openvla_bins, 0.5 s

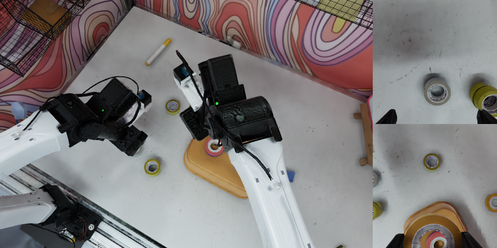R 27 -24 580, -26 -7 96, 81 -56 18, 53. L -152 26 674, 19 16 97, 77 59 -25, 75. Camera 742, -1 -37 -93

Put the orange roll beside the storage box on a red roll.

155 164 152 110 134 131 119 175 79 157 110 96 75 211
